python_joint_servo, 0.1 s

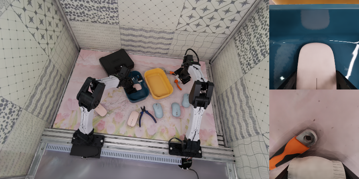R joints 1 140 118 -55 -1 50, 525 -297 21, 21 2 -98, -75 -64 -17, 73. L joints -24 119 74 -17 21 35, 401 55 24, 24 -52 -82, -90 -43 1, 64. Camera -117 20 983, 47 3 -88, 10 -99 2
right.servo_j([0.012, 2.440, 2.063, -0.968, -0.024, 0.880])
right.gripper.move(0.073)
left.servo_j([-0.423, 2.084, 1.296, -0.303, 0.366, 0.607])
left.gripper.move(0.064)

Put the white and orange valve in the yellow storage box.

right.servo_j([0.019, 2.414, 2.172, -1.100, -0.013, 0.885])
right.gripper.move(0.032)
left.servo_j([-0.434, 1.990, 1.360, -0.472, 0.357, 0.588])
left.gripper.move(0.063)
